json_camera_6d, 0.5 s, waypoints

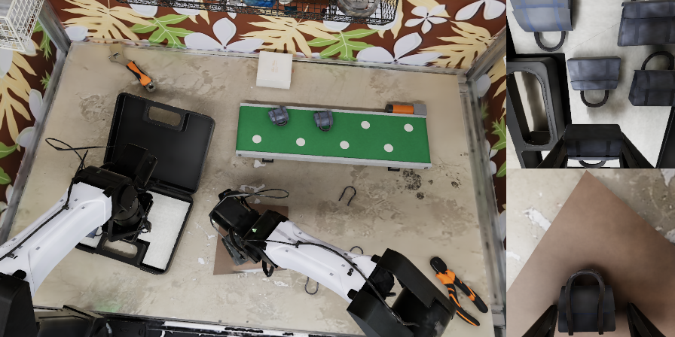R -11 161 859, -12 19 97, 84 -50 20, 65. L -261 119 833, -12 36 92, 31 -87 38, 45. Camera 875, 1 -37 -93
{"right": {"position": [-0.011, 0.161, 0.859], "rotation": [-0.521, -0.848, 0.096, 0.845, -0.496, 0.200], "gripper": 0.065}, "left": {"position": [-0.261, 0.119, 0.833], "rotation": [-0.942, -0.335, 0.009, 0.313, -0.870, 0.380], "gripper": 0.045}}

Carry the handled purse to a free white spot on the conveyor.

{"right": {"position": [-0.017, 0.155, 0.854], "rotation": [-0.508, -0.860, 0.043, 0.847, -0.491, 0.202], "gripper": 0.066}, "left": {"position": [-0.259, 0.113, 0.824], "rotation": [-0.942, -0.335, 0.013, 0.317, -0.878, 0.360], "gripper": 0.037}}
